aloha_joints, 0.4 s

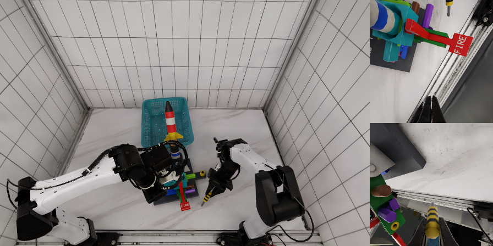R joints 15 91 57 -75 -34 27, 163 -165 102, -40 47 -78, -38 -86 -32, 15. L joints -62 87 84 -76 9 -3, 118 28 202, -7 -24 -97, -86 -48 19, 0. Camera -123 -60 886, 65 0 -76, 0 -100 0
[-1.085, 1.512, 1.468, -1.328, 0.165, -0.058, 0.00, 0.254, 1.580, 1.003, -1.312, -0.590, 0.472, 0.16]

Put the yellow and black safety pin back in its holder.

[-1.085, 1.512, 1.468, -1.328, 0.165, -0.058, 0.00, 0.424, 1.514, 1.106, -1.240, -0.319, 0.535, 0.00]
